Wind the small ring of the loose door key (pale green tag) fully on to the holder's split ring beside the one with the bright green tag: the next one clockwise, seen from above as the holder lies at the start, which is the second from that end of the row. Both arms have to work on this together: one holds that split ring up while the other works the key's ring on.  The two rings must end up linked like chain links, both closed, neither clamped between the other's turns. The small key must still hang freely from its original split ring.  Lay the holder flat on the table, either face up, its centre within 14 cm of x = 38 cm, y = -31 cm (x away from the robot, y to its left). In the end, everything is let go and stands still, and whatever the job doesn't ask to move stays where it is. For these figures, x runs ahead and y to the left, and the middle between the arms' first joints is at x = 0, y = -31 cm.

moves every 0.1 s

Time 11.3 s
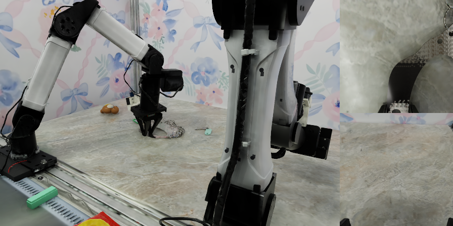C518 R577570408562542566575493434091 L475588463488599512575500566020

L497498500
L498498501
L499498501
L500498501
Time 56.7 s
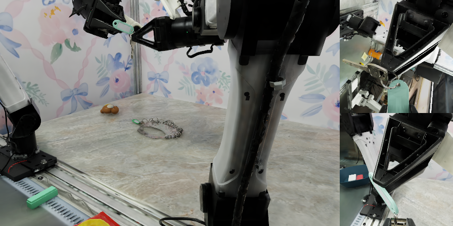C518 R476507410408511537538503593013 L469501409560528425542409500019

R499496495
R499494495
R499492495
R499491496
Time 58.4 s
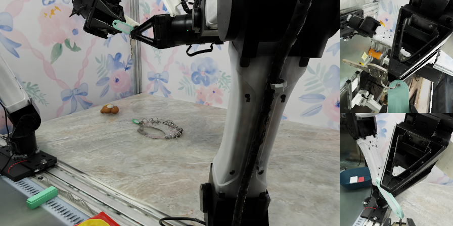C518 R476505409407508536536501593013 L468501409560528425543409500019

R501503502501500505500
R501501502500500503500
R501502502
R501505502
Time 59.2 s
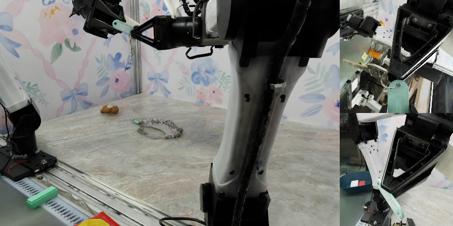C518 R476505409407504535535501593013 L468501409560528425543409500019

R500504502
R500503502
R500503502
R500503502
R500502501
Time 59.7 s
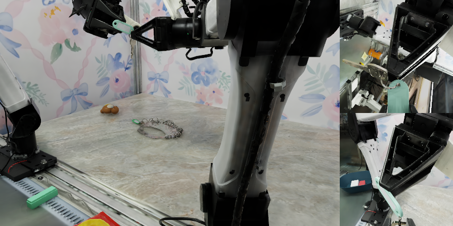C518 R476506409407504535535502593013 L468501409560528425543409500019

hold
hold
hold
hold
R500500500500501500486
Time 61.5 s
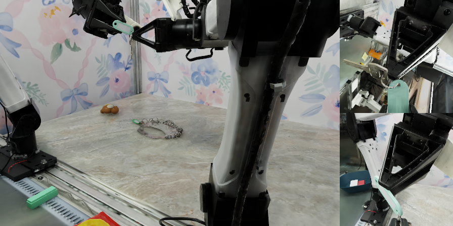C518 R476506409407505536536502593002 L468501409560528425543410500019

L500500500499500500510
L500500500499500500508
hold
R500499498
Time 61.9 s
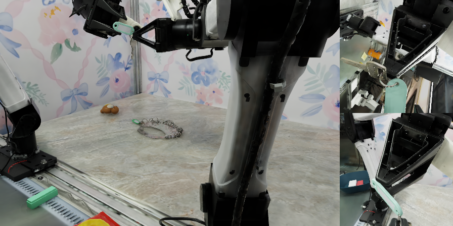C518 R476506410407505537537502593002 L469500409560528425543410501028

R500499498
R499499498 L492499512500492500500
R499499499 L485497524500484500500
R502495498502501495498 L488501536502480500484
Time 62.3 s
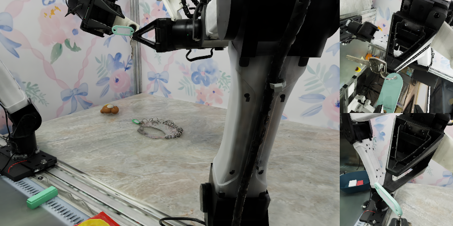C518 R476507410407505537537503593002 L466499413567527431541409504025

R506491498504503491498 L496507541504481500484
R507486497506504488498 L504514540505484503492
R510488497504506486498 L508523542508487503500
R512497497499508486498 L508526544512489502500
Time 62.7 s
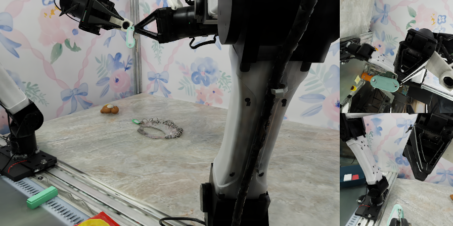C518 R478502408410513541541495591002 L466499425578528444538408507013

R514504498495510486498 L507529547515490502500
R510508499495507489498 L505524534512493502500
R511509498494507490498 L503524532514495502500
R512510498493508491498 L502525533516497501500
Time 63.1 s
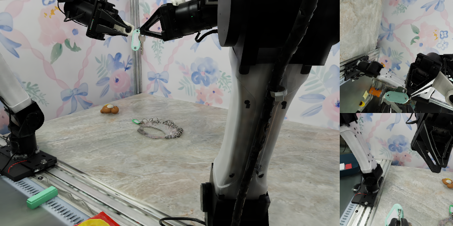C518 R481504408415525547547496588002 L468505436582533453537407500013

R515509498492510490498 L502529542518496501500
R511504498495507492498 L502524533514497502500
R512505498494507492498 L500524531516499502500
R513508498493508492498 L498525531517501502500
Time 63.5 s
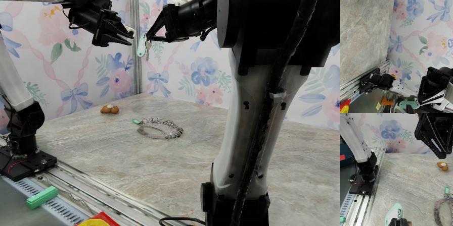C518 R485507407421535551554500584002 L468512446583538460537408489013

R516511498491510492498 L498531539519501503500
R512507499494507494498 L498526530515501503500
R512507499494507494498 L497527527515503504500
R513507500494508494498 L495528528516504504500
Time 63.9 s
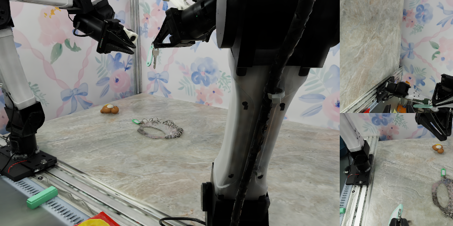C518 R488511406428545553561504579002 L469519455583543464537410477013

R515509500492509494498 L495534534517504505500
R512505501495507495498 L494529526513503505500
R512505501494508496498 L493531524512505506500
R513506501493509497498 L493532524512506506500
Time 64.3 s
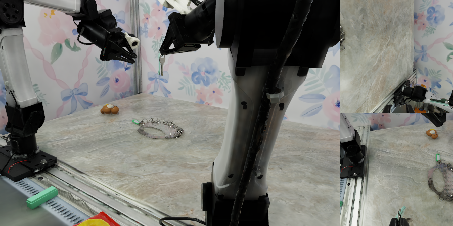C518 R492515406434552555567507574002 L468526463581548466538413468013

R515508501491511497498 L492539530512507507500
R512504502493509498498 L492533521509505507500
R512503502493509498498 L491534519508506508500
R513504502493510498498 L491535518508506508500
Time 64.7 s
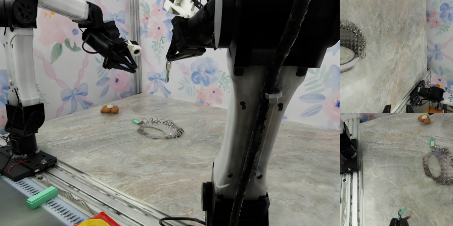C518 R496518405442559556575511565002 L467536471577554467539418457013

R515506502491512498498 L491543523506507510500
R511504502493509498498 L491536517504505509500
R512504502493510499498 L492536516503505510500
R514505503493511499498 L492537515503505511500
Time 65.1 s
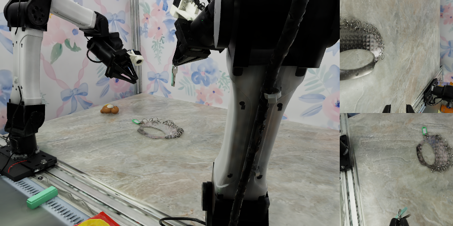C518 R499521405449565556581515557002 L466546476572560465542422453013

R516507503491513499498 L492544519502505513500
R512505503493509499498 L491537514501503512500
R512505503493510499498 L492537517502503512500
R514506504493511499498 L493536521505503511500
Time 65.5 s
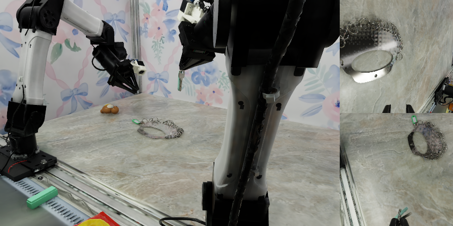C518 R503523404456570556587518546002 L466556481566566464547426451013

R516507504491513499498 L494542526506503512500
R513505504493510499498 L493536519504502511500
R513505504493511499498 L492537519504502511500
R514506503493512499498 L492538522505502511500
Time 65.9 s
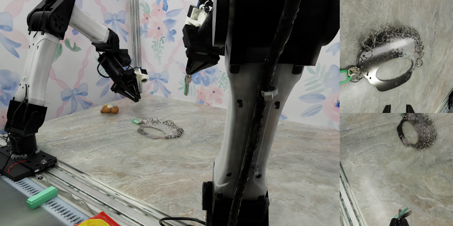C518 R506526404463575555592520535002 L466566487561572466551432448013

R516506503493514499498 L493545526505502512500
R513504504495511499498 L491538519504502510500
R516506503493514499498 L491525511502501508500
R520508503491517499498 L491512505502501506500
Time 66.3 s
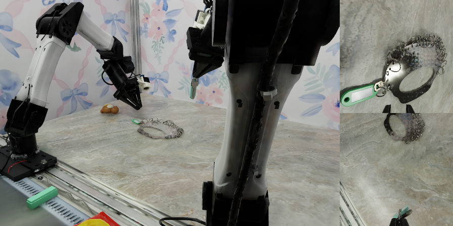C518 R510528404471579554595521522002 L466574492556576468554436445013

R525510502490521499498 L492508503501501505500
R527510502490524498498 L492507502500501505500
R520506502493518499498 L492507501500501505500
R519505503494517499498 L492507499499501504500
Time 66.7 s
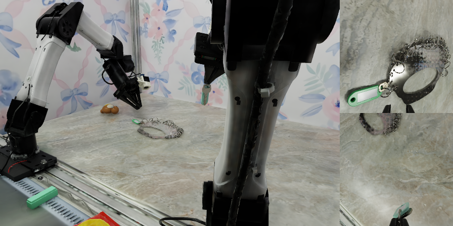C518 R516531403482584552598520501002 L466574494555578469555439444013

R518504503495516499498 L493507497498501504500
R518504503495516498498 L495506496498501503500
R514502504497512498498 L498503497
R513501504498510499498
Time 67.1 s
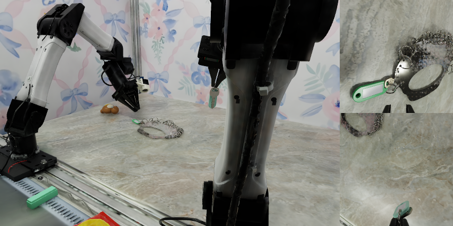C518 R520532403490586550597519486002 L464576493552579468557439444013

R512500504498510499498
R512501504498510499498
R512501504498510499498
R513501504498510499498
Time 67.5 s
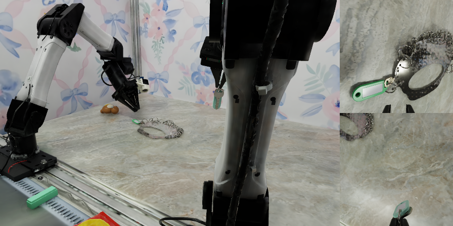C518 R523533403495587549596519477002 L464576493552579467557439444013

R511501504498508499498
R508500505498505499498
R505499505499503499498
R504498505
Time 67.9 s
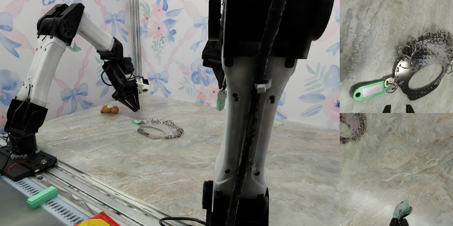C518 R525534403497588547594518472002 L464576493552579467557439444013

R503497505
R503497505
R502498504
R501499503
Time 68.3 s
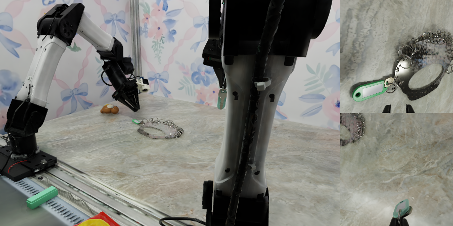C518 R525533403498588547594517471002 L464576493552579467557439444013

hold
hold
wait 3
L504505498
L507510496
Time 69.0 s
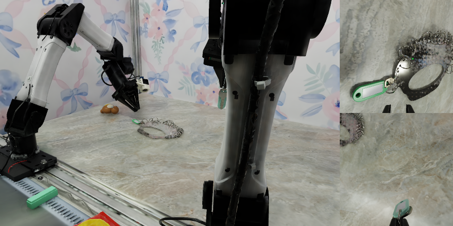C518 R525533404499588547594517471002 L464576493552579468557440444013

L509513495
L506513493
L505515492
L503515493497498501500
